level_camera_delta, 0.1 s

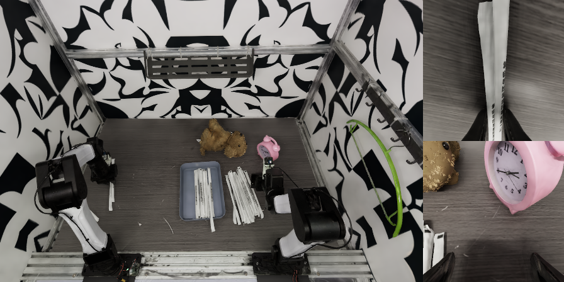R 234 863 496, 3 59 81, 100 -3 -1, 84. L -467 881 473, 0 100 -1, 96 0 26, 15. Camera 894, -1 78 63, 100 1 0

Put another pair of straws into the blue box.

R500500500 L516439495498502500498
